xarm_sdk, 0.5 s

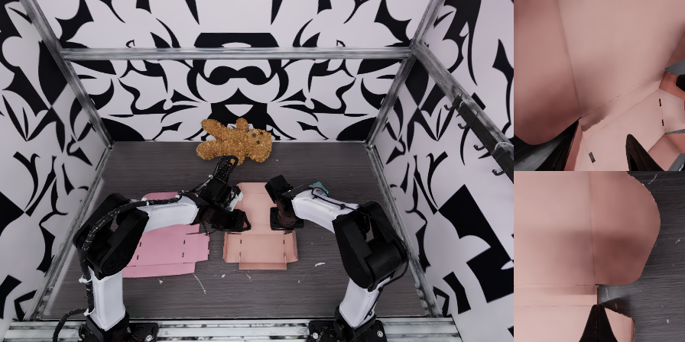R 321 -159 47, 25 -1 -97, -2 -100 1, 1. L 319 -16 38, 12 -56 -82, -31 -80 50, 52. Camera -120 -52 878, 63 -2 -78, -1 -100 1
right.set_servo_cartesian([321.0, -159.0, 47.3, 179.5, -14.2, -1.2])
right.set_gripper_position(8)
left.set_servo_cartesian([319.2, -16.2, 38.4, 148.3, -15.9, -11.7])
left.set_gripper_position(468)

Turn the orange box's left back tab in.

right.set_servo_cartesian([320.9, -159.1, 47.3, 179.4, -14.2, -1.1])
right.set_gripper_position(0)
left.set_servo_cartesian([319.9, -12.4, 45.4, 163.2, -14.1, -6.8])
left.set_gripper_position(302)
